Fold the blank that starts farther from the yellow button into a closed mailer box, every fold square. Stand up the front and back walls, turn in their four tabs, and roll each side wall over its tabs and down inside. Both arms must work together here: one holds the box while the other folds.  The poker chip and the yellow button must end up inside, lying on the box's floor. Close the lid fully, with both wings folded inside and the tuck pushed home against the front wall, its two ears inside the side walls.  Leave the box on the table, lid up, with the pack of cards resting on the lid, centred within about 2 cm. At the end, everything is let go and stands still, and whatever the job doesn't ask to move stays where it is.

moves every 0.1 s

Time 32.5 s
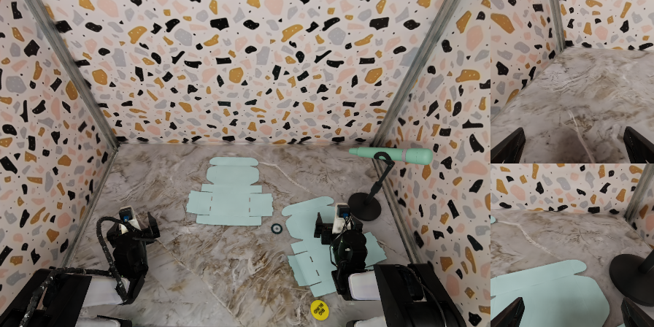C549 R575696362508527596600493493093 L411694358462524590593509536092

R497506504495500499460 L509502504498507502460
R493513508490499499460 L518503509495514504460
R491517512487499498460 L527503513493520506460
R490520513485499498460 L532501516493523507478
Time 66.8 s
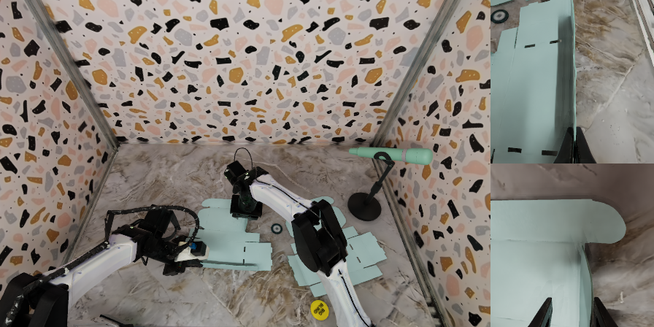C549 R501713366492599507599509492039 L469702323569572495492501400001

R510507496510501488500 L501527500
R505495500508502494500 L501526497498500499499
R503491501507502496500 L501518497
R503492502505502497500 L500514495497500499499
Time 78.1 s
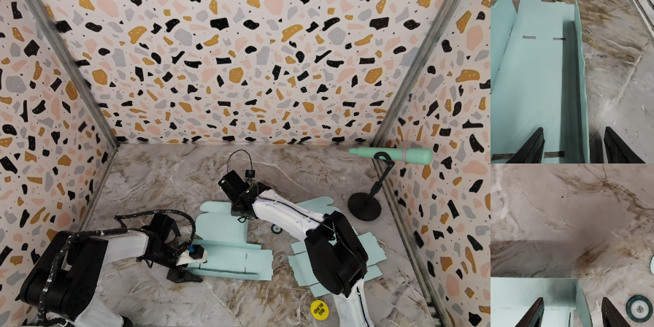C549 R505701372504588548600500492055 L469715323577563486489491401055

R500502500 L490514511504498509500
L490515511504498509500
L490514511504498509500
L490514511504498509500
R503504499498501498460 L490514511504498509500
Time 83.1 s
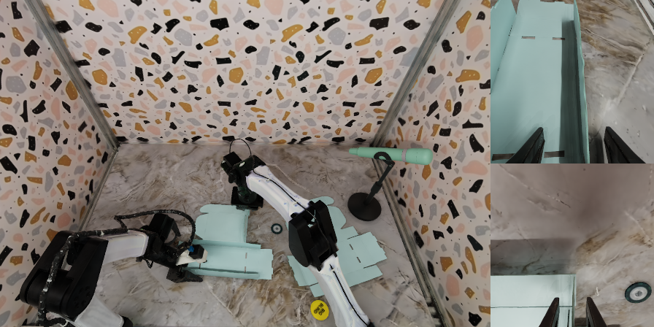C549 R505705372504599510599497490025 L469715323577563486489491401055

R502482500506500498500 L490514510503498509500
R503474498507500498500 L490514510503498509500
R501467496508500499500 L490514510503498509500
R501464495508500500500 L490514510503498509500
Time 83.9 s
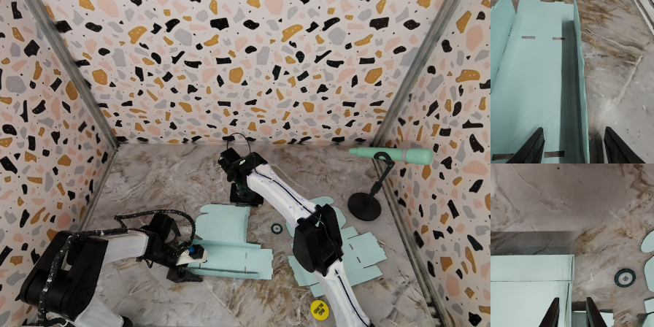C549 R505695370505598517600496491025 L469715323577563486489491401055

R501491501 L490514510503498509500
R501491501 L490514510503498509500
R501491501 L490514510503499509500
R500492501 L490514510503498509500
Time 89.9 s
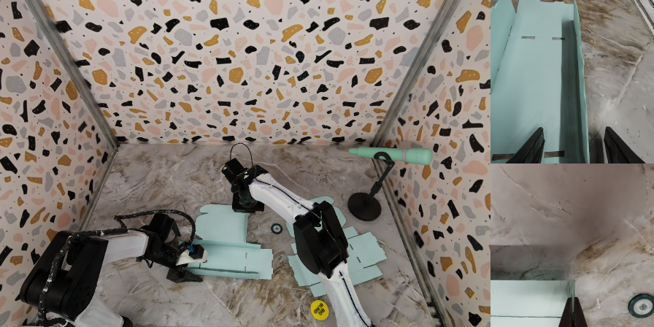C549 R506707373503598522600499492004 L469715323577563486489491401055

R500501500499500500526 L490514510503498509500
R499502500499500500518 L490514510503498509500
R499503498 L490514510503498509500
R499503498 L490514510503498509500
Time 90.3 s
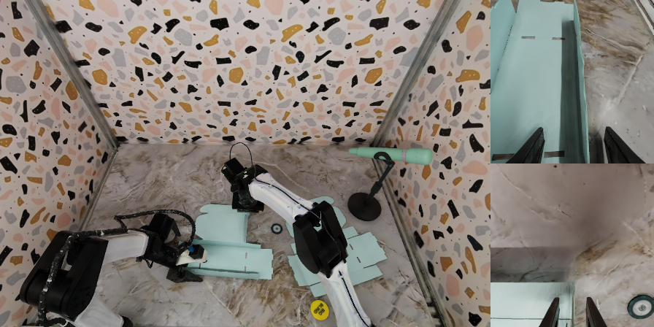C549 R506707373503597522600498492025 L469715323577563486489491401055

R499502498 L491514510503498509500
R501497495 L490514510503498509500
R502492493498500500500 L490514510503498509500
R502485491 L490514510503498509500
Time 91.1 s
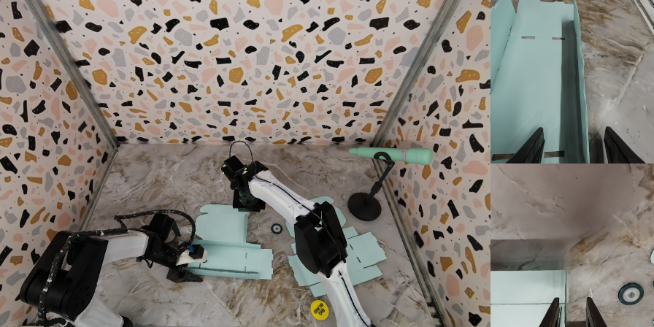C549 R507703371506598519600496492025 L469715323577563486489491401055

R496469496502501504500 L490514510503498509500
R495474497503500504500 L490514510503498509500
R496478497503500504500 L490514510503498509500
R497482497502500503500 L490514510503498509500
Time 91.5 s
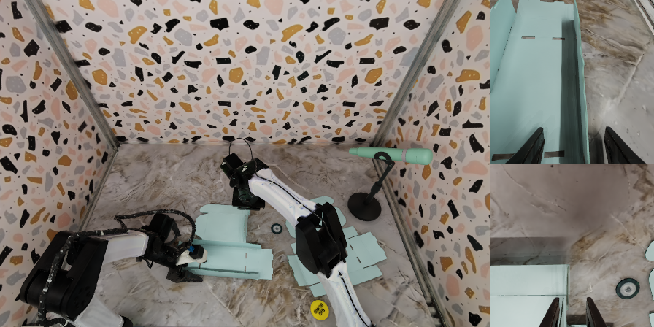C549 R507701371506598519600496492025 L469715323577563486489491401055

R497482497502500503500 L490514510503498509500
R497481497502500503500 L490514510503498509500
R497482498503500504500 L490514510503498509500
R497483498503500504500 L491514510503499509500
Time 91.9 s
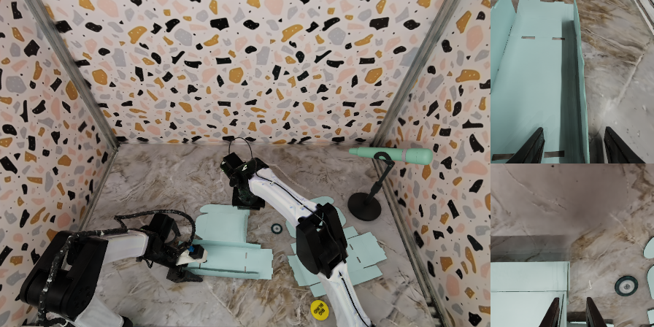C549 R506698371505598520600497492025 L469715323577563486489491401055

R497486499502500503500 L490514510503498509500
R498495499 L490514510503498509500
R499504499 L490514510503498509500
R499507499 L490514510503498509500
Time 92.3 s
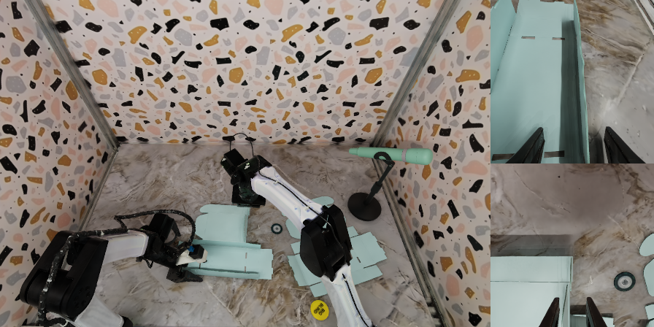C549 R506694371502597522600500492025 L469715323577563486489491401055

R500506500 L490514510503498509500
R500506500 L490514510503498509500
R500506500 L490514510503498509500
R500506500 L490514510503498509500
R500506500 L491514510503499509500
R500506500 L490514510503498509500
R500505500 L490514510503498509500
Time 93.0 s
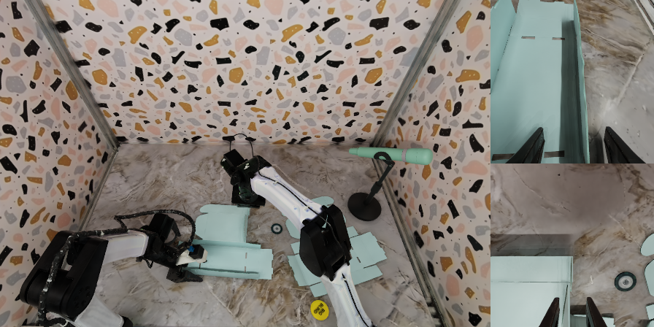C549 R506695371503598521600499492025 L469715323577563486489491401055

R500503500 L490514510503498509500
L490514510503498509500
L490514510503498509500
L490514510503498509500
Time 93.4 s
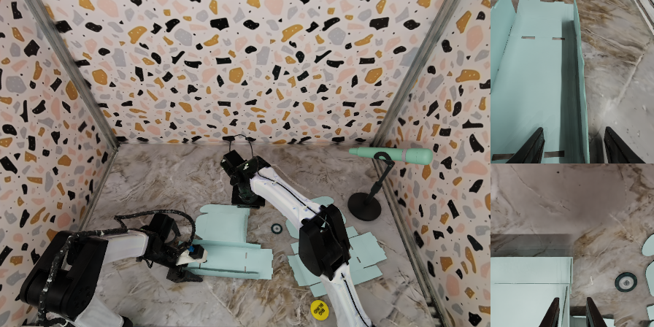C549 R506696371503598521600499492025 L469715323577563486489491401055

R498497501502500505490 L491514510503499509500
R496495502503499509490 L490514510503498509500
R494493503504499513494 L490514510503498509500
R492483505507499516500 L490514510503498509500
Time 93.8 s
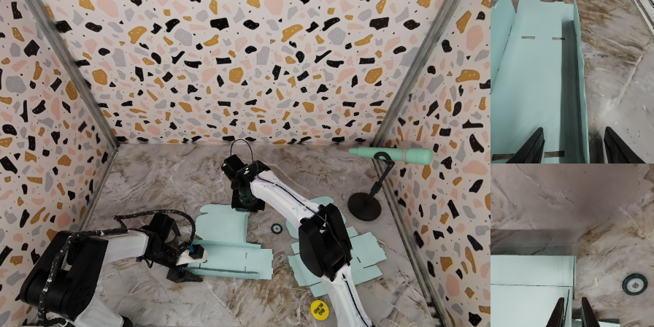C549 R505700369499598519600503492016 L469715323577563486489491401055

R500474499509499521500 L490514510503498509500
R510472492509500525500 L490514510503498509500
R515478482506499527500 L490514510503498509500
R511482481504498529500 L490514510503498509500
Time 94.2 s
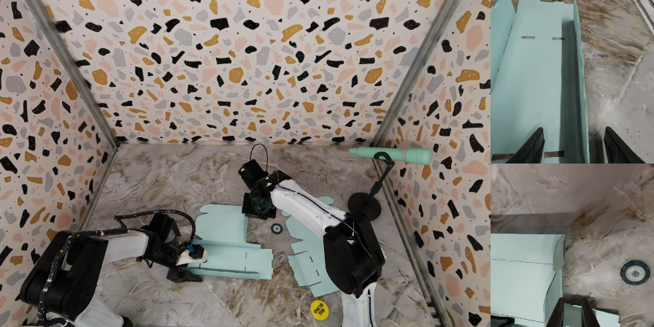C549 R510698361482596520597521490016 L469715323577563486489491401055

R501490481503496530500 L490514510503498509500
R495497480502494530500 L491514510503498509500
R493501480502494529500 L490514510503498509500
R492502481502494528500 L490514510503498509500
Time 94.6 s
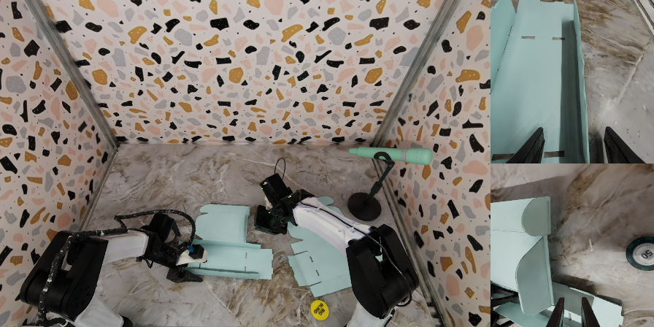C549 R513703351460590516590542489016 L469715323577563486489491401055

R494505489504496522500 L490514510503498509500
R496510496506498516500 L490514510503498509500
R494512501507499511500 L490514510503498509500
R492513502507499508500 L491514510503498509500
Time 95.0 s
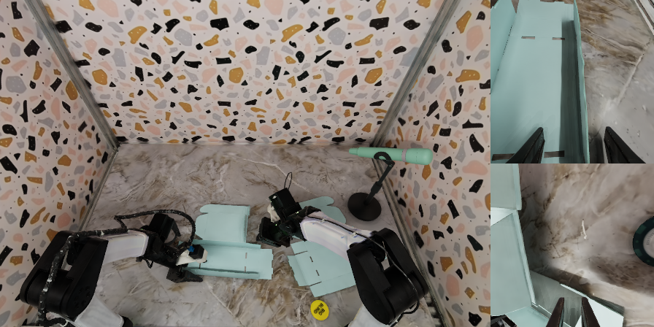C549 R514710346451586514586551489016 L469715323577563486489491401055

R492509497505500506500 L490514510503498509500
R494509489503501504500 L490514510503498509500
R493506480502501503500 L490514510503498509500
R491501477502502503500 L490514510503498509500
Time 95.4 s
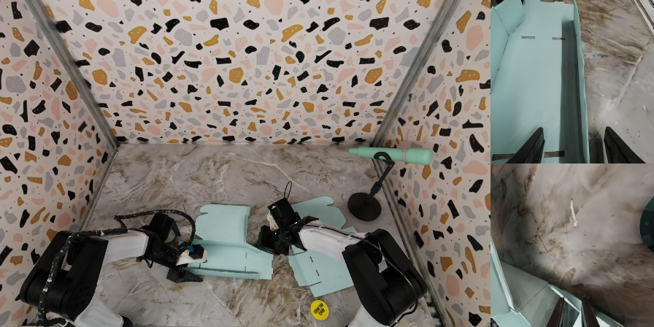C549 R513716341450586513585551488016 L469715323577563486489491401055

R487493481504502504500 L490514510503498509500
R484490484505502504500 L490514510503498509500
R482492488504501503500 L491514510503498509500
R482492492504501503500 L491514510503498509500
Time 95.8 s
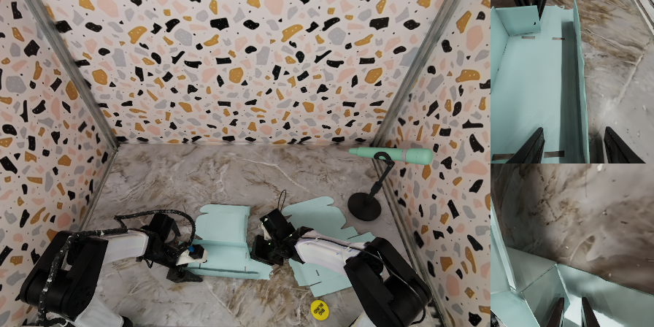C549 R508715333449585512585552489016 L469715323577563486489491401055

R485492497505501503500 L490514510503498509500
R488492501505500504500 L490514510503498509500
R501488499503500502500 L490514510503498509500
R512485495501499501500 L490514510503498509500
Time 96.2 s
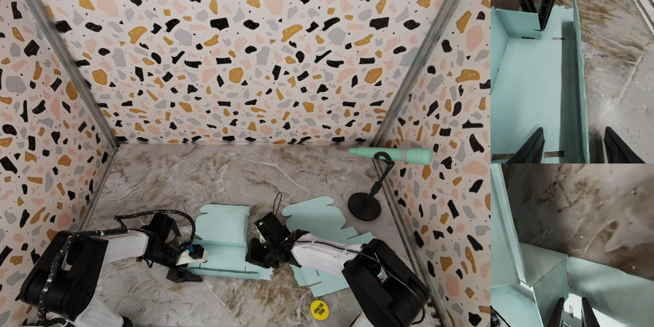C549 R505715331449585512585552490016 L469715323577563486489491401055

R519476486501501500500 L490514510503498509500
R523469478501502500500 L491514510503499509500
R520472469502504501500 L490514510503498509500
R514478462503506501500 L490514510503498509500
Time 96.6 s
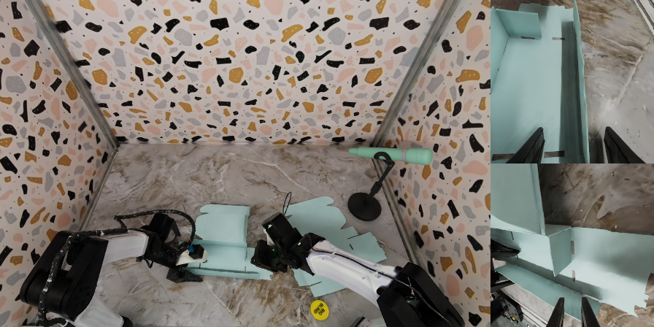C549 R509705325448584515584553489016 L469715323577563486489491401055

R509491469502505500500 L490514510503498509500
R502500474502502502500 L491514510503498509500
R497506480504500504500 L490514510503498509500
R495514486505499505500 L490514510503498509500
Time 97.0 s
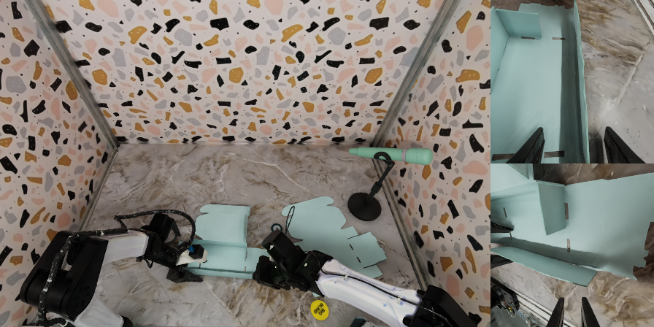C549 R510706313449585514584553490016 L469715323577563486489491401055

R491515495506498507500 L490514510503498509500
R494514509505499505500 L491514510503498509500
R497515514504498502500 L490514510503499509500
R497509522503498502500 L490514510503498509500
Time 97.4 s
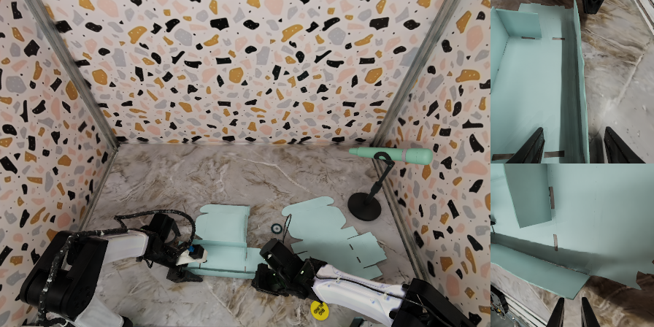C549 R510713313450585513585552491016 L469715323577563486489491401055

R496502529504499503500 L490514510503498509500
R489495533505500505500 L490514510503498509500
R481488534506500506500 L490514510503498509500
R477487529506499506500 L491514510503498509500
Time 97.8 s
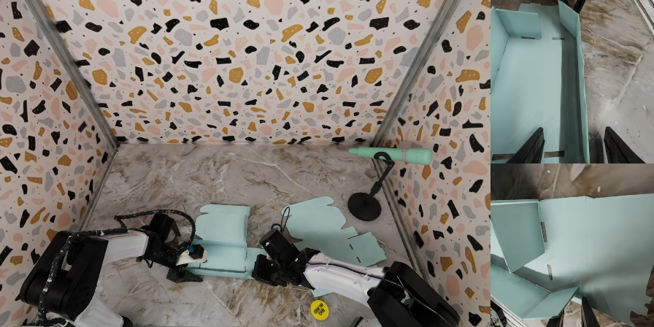C549 R509715320451586513586550488016 L469715323577563486489491401055

R477489525505499505500 L490514510503498509500
R481491518505498505500 L490514510503498509500
R485492513504498504500 L490514510503499509500
R498490505503497503500 L490514510503498509500
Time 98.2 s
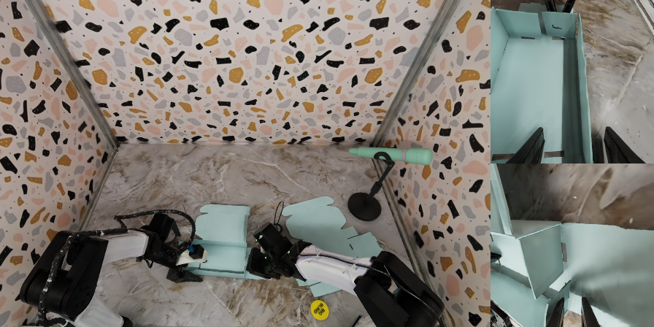C549 R505715325450586514585551489016 L469715323577563486489491401055

R508488500502496502500 L490514510503498509500
R518482503505499501500 L493510508502497510500
R525476510510502502500 L496506507501496510500
R529476513514505502500 L497502502504497510500
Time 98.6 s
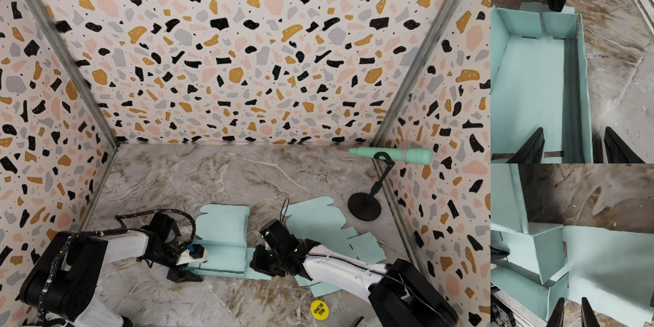C549 R509710326449584518584553490016 L469715323576564487491491401055

R529483512515507500500 L497498499508497509500
R525489510514507498500 L497496498509498507500
R521492510513506498500 L499495500508499505500
R519492511512506499500 L501495504507500503500
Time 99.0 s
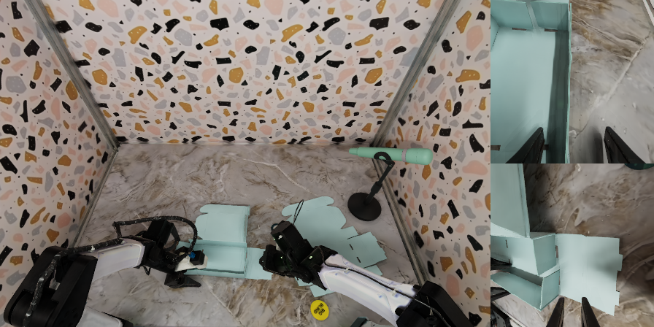C549 R516707327452583529585552490016 L468715319572569490493493401055

R517492511512505499500 L502494505507501501500
R514492511511504500500 L502494505507501500500
R512491511511504500500 L502493506507501500500
R510492511510504500500 L502493507507501500500
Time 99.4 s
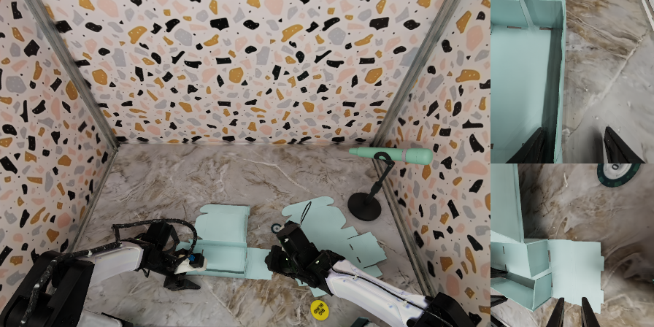C549 R520706328455582535585551489016 L467715318571569490493493400055

R509491508510503501500 L503493508507501500500
R509491506509502502500 L503494508507501500500
R507493505508502503500 L503494509506501500500
R504493506507501503500 L503494510506501500500
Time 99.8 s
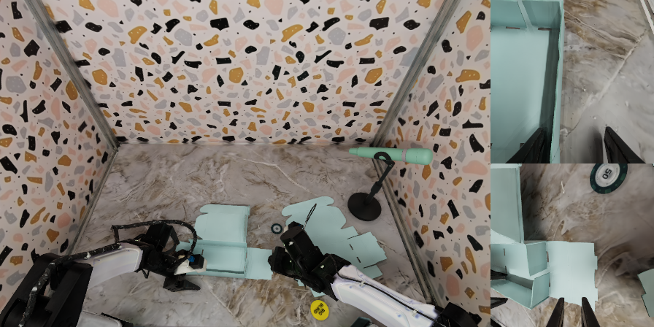C549 R522705327456581539585551490016 L467715317571570491493494400055

R502495507506501502500 L503494510506501500500
R501494508506501502500 L503494510506501499500
R501494508506501502500 L503494510506501499500
R501494508506501502500 L502495510505500499500
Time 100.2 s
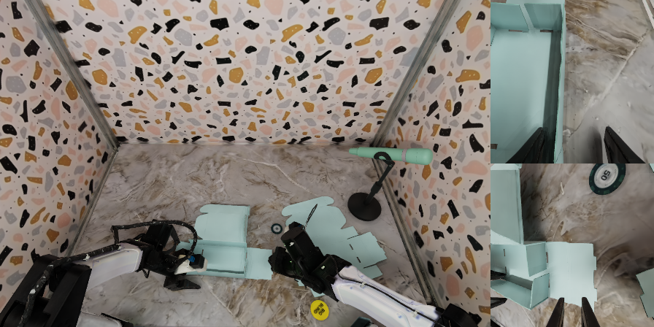C549 R523705328456580540585552490016 L467714318571570492492497400055

R501495506505500502500 L502496507504500499500
R500495505504500501500 L501498504
R500497503
hold
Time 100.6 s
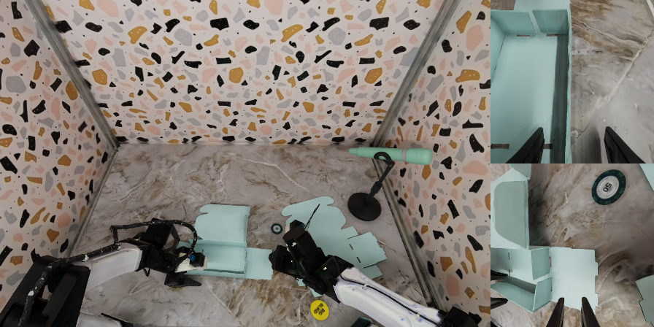C549 R523704329455578543584553492016 L468714320572570494492500400055

hold
hold
hold
R500501499500500500524 L501500500499501500460
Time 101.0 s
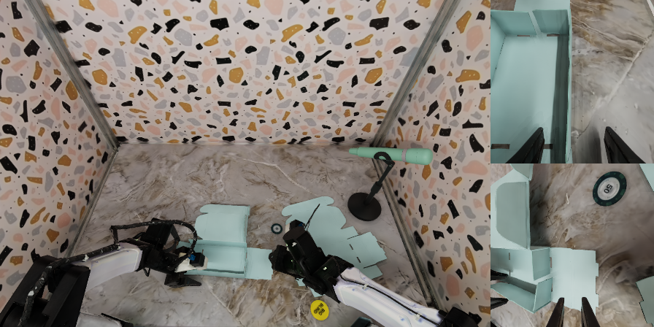C549 R523703329455578544584553492021 L468714320572569494492500400047

R500501499500500500524 L502499501499502500460
R500501499500500500513 L503499503499502500463
L503501501498502501483
L502504498497502501500
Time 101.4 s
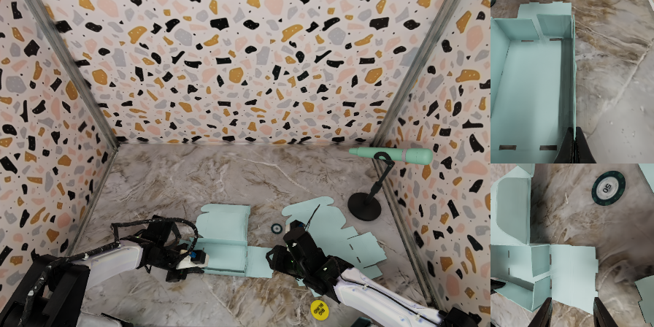C549 R523704329455578544584553492039 L469712322572569495491502400001

L501505496497501501500
R497505499495498502500 L500505496497501501500
R494510498491496503500 L499505495497501501500
R495520500485496503500 L498502490490501502499
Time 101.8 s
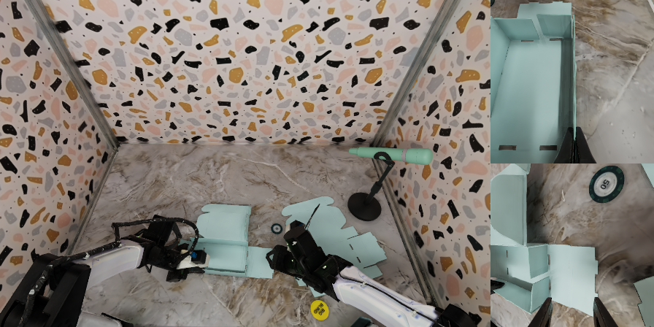C549 R524706329455580540584553490039 L469712322572569494491502400001

R494525503482495503500 L497499484482501502499
R494518508486498503500 L497493487478501502499
R493510511491499503500 L498488489476501501499
R488501508496500503500 L500489495481501500499
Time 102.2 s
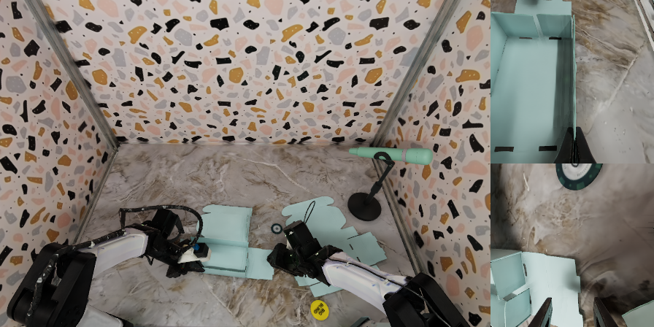C549 R525714331456585528584550481039 L470710323569571484489488401001

R484498507498500503500 L501491500487500499499
R479496504 L500495498491499498499
R476496503 L499497495493499498499
R482498499497499495500 L499499494494499498499
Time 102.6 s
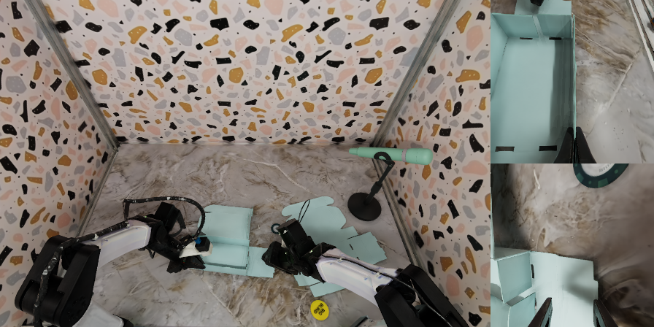C549 R520714331455585527584551482039 L470708324568570481489484402001

R492500497496499488500 L499499494495499498499
R493495499496498487500 L500499495495499497499
R491491501496498489500 L500499495495499497499
R491492500497499492500 L501499495496500497499
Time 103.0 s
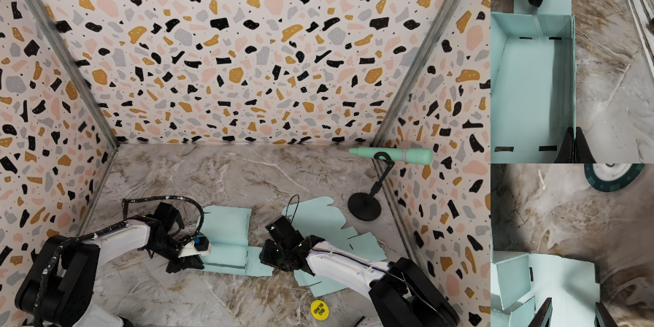C549 R518713333465590526590540483039 L469708323569570480490482402001

R492493499497498490500 L502499495497500498499
R497497497496498485500 L501499497
R499499497495498481500
R500500496495498480500
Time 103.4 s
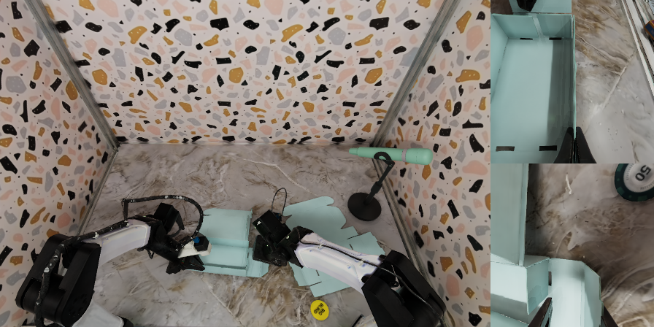C549 R514710334473593525594531486039 L470708323570568479490480403001

R504503494496499483500
R506505494496498485500
R506507495497498486500
R504506497497498489500
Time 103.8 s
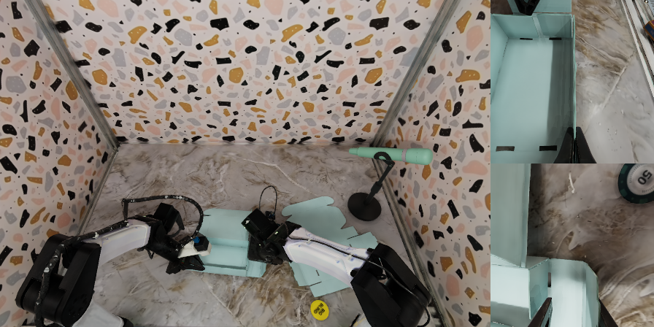C549 R513710334482596523597521488039 L470708323570568478490480403001

R504504497498498492500
R506503496497499494500
R505503496497500495500
R504503496497500495500
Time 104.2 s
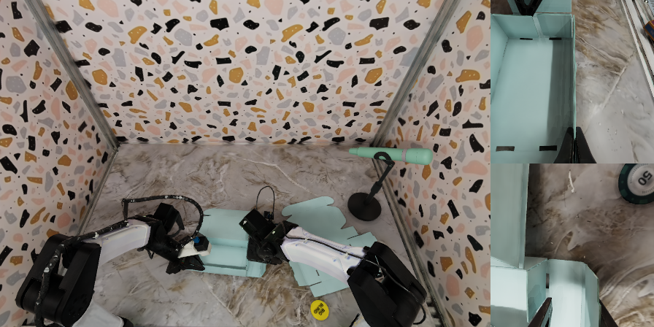C549 R513710334485596523598518489039 L470708323570568478490480403001

R504502497498500496500
R503502497498500496500
R503502497498500497500
R501501498
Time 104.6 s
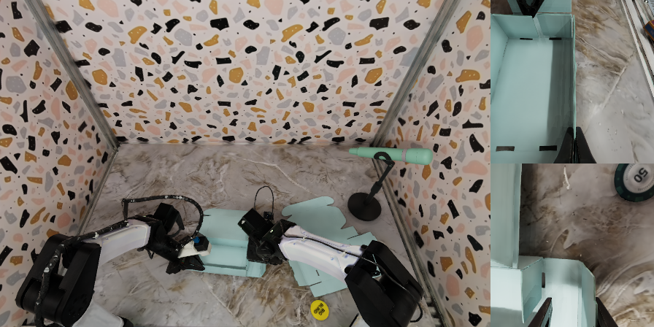C549 R514711333488597521598514489039 L470708323570568478490480403001

hold
hold
hold
hold
hold
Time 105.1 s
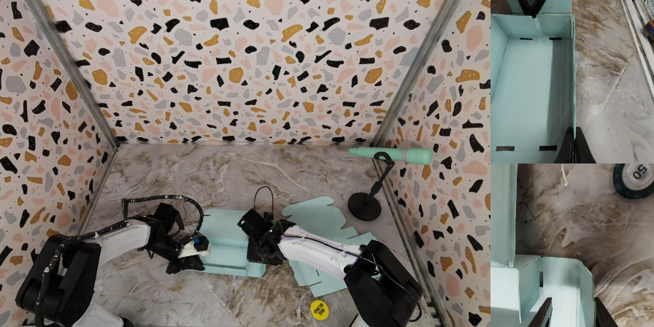C549 R514711333489597520598513489039 L470708323570568478490480403001

R499502502502501502460
R498504502504503502460
R500508500504503502483 L500503503504500500499
R497511497504504505500 L502504507509500499499
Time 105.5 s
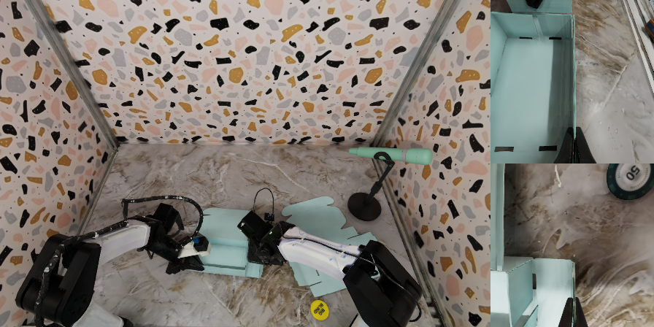C549 R515712333492597523599511488001 L469709323570568479490480402001

R499511495503503504500 L502507506513500498499
R501512492501502504500 L502508505515499499499
R500503498506502503499 L501508505516499499499
R500495503511502503499 L501509505517499500499
